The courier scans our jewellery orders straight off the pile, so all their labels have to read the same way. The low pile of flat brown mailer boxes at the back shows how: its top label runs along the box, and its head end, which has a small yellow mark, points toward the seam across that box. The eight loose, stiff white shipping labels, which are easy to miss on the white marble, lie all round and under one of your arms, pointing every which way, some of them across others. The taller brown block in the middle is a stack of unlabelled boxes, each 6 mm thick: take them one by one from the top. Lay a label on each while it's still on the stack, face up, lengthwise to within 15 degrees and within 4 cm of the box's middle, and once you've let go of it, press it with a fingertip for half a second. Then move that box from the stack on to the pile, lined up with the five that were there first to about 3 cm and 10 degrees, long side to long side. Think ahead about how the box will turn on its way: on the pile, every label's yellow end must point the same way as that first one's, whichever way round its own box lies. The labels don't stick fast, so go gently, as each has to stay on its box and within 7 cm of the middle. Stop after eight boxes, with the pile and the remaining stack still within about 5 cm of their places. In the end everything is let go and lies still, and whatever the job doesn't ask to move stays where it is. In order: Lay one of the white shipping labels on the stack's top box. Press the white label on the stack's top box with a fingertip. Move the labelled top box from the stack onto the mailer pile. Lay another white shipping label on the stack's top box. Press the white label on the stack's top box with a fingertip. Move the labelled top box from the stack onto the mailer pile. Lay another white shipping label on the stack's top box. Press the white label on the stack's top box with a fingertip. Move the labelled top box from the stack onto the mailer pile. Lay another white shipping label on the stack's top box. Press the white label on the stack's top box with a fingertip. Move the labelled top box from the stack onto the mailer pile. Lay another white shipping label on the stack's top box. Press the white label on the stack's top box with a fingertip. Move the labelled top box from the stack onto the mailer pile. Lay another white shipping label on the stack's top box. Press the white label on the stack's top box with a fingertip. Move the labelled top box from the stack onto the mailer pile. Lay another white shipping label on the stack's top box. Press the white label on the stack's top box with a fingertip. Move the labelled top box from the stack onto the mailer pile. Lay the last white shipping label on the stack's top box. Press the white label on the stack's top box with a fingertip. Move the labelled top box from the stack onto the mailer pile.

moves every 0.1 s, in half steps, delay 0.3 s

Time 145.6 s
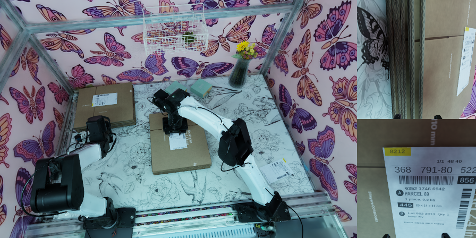C558 R490697350491600499599509512033 L404703364471562573488422561030

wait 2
R499518501
R499532501
R497532500
R493524504
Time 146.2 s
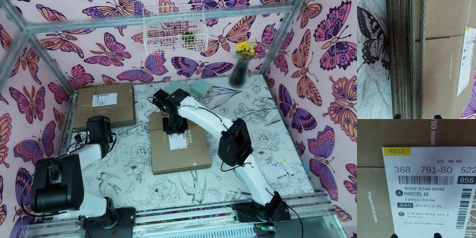C558 R490698350492600498599508512032 L404703364471562573488422562030

R490518509505500506500
R491520508504500504500
R491522508504500504500
R490528507
